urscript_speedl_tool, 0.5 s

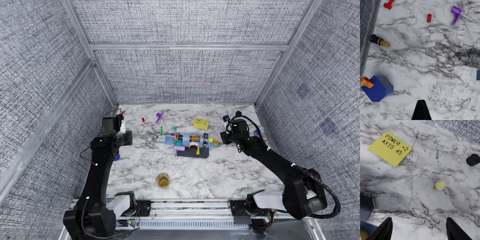R 277 730 498, -5 69 72, 93 -23 29, 63. L -283 665 424, -6 79 62, 99 -1 10, 0. Camera 878, 0 78 63, 100 0 0

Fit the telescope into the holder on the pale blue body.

speedl(in_tool([-0.117, 0.174, 0.100, -0.81, 0.17, 0.67]), a=5) # right
rq_move(90) # right
speedl(in_tool([0.003, 0.005, -0.001, -0.02, 0.00, 0.00]), a=5) # left
rq_move(255) # left
